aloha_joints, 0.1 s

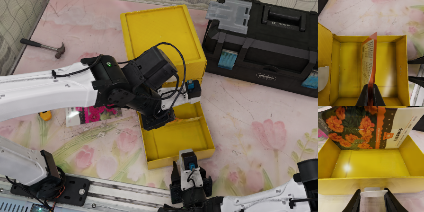R joints 100 92 29 -4 64 65, 102 -35 43, 85 32 -43, 35 -94 1, 38. L joints -53 81 61 -40 7 16, 192 16 138, 18 -48 -86, -94 -35 0, 9. Camera -107 0 744, 47 7 -88, 16 -99 1
[-0.921, 1.408, 1.057, -0.699, 0.117, 0.273, 0.10, 1.751, 1.609, 0.501, -0.077, 1.113, 1.141, 0.41]

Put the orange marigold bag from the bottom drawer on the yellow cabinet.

[-0.928, 1.380, 1.323, -0.944, 0.134, 0.256, 0.05, 1.747, 1.609, 0.501, -0.087, 1.115, 1.139, 0.29]
